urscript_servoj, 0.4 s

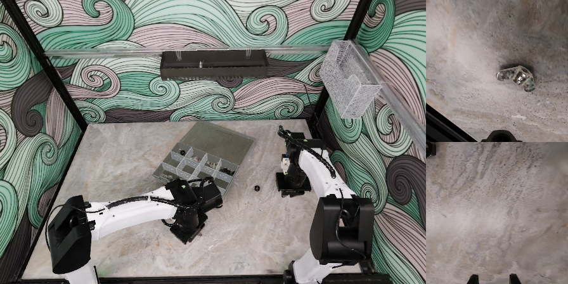R joints -2 92 72 -71 0 -1, 273 -317 117, -1 1 -100, -3 -100 -1, 25. L joints -61 104 81 -67 1 -111, 154 9 92, -1 -1 -100, 76 -65 0, 22. Camera -131 -66 881, 65 0 -76, -2 -100 -2
servoj([-0.0333, 1.6023, 1.2549, -1.2460, -0.0054, -0.0164]) # right
rq_move(187) # right
servoj([-1.0652, 1.8196, 1.4092, -1.1668, 0.0100, -1.9423]) # left
rq_move(193) # left

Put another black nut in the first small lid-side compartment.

rq_move(189) # right
servoj([-0.9380, 1.8473, 1.4542, -1.1225, -0.0413, -1.6205]) # left
rq_move(255) # left
